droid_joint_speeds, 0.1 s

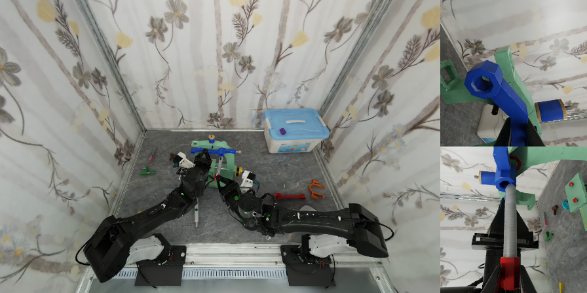R joints 75 79 48 24 40 88, 210 61 281, 82 56 -9, -1 -14 -99, 18. L joints -42 70 37 32 -35 -78, 342 123 282, 99 -13 -1, -2 -22 97, 14. Camera -126 60 897, 63 0 -78, 0 -100 0

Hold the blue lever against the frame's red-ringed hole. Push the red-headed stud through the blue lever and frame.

[0.00, 0.00, 0.00, 0.00, 0.00, 0.00, 0.96, 0.00, 0.01, 0.02, 0.00, -0.01, 0.00, 1.00]
